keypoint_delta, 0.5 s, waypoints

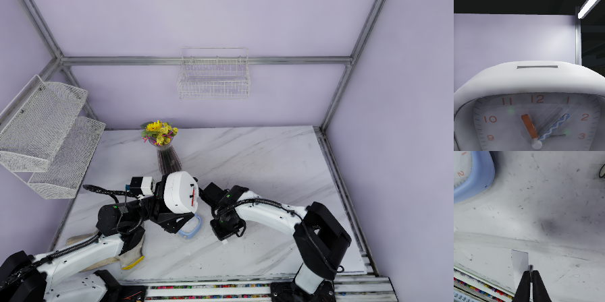R -2 824 299, -12 99 -3, 85 12 51, 1. L -84 514 273, 89 -45 1, 1 0 -100, 90. Camera 889, 0 78 63, 100 -1 0

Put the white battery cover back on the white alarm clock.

R551401500409459491399472481 L501499499499501542500501460
